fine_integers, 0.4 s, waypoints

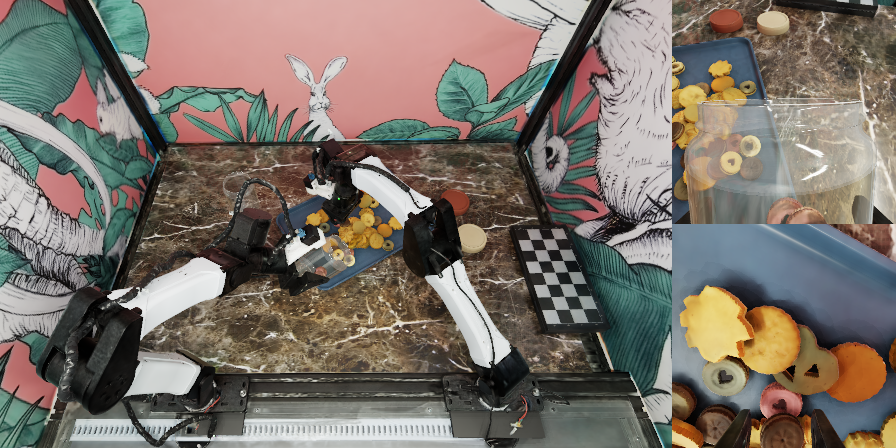R 440 12 37, 9 15 -99, 82 -57 -1, 37. L 249 58 128, 21 -82 -53, -96 -26 2, 82. Camera -139 8 871, 55 1 -83, 0 -100 -2
43971,1247,3708,-27024,-14043,-2284,3703,24885,5820,12794,18541,-14030,10065,8231

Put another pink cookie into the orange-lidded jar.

44073,1279,3216,-27846,-12578,-2383,3724,24886,5820,12811,18542,-14031,10046,4131
